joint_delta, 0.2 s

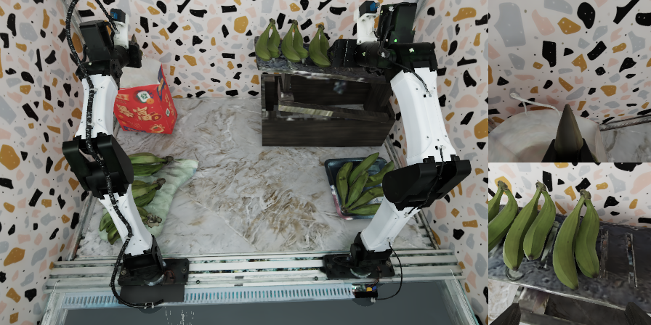R joints 2 101 123 -52 -10 3, 479 -252 414, 85 21 -49, 17 -98 -12, 83. L joints 10 115 120 -24 16 11, 593 365 369, 94 -11 -31, -15 -99 -9, 15. Camera -179 46 851, 56 -2 -83, -3 -100 0

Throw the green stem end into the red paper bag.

R500500500500500500499 L528584580551464419495
